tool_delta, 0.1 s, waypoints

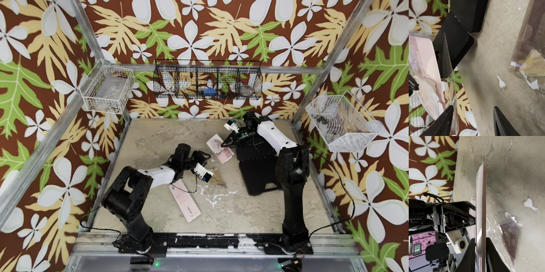R 105 720 514, -86 50 -14, 45 85 27, 13. L 21 774 465, 74 48 47, -40 88 -27, 49. Camera 882, 1 78 63, 100 -1 0

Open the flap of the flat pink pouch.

R499500503500500501488 L499508502497500501501
